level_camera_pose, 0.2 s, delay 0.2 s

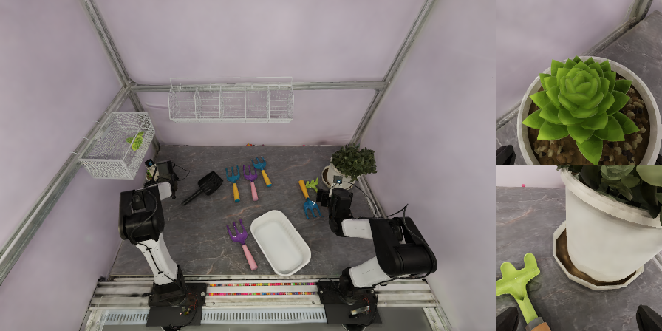R 382 785 501, 28 40 87, 96 -14 -24, 91. L -435 794 569, -61 57 54, 67 2 74, 91. Camera 868, 0 77 64, 100 0 0
R596696375528540587596486476091 L391699392439557554567502574091

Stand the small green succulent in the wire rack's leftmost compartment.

L391698394440556557570501572091
